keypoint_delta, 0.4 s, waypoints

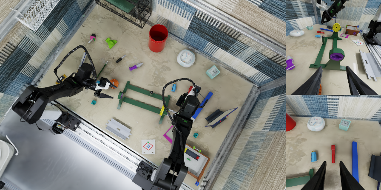R 255 1073 197, 34 67 66, 89 0 -46, 34. L -161 1084 218, 90 31 -29, -29 -7 -96, 57. Camera 1189, 0 98 18, 100 0 0

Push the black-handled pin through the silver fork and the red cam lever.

R499500500505500497497500502 L501491504501499497504493506
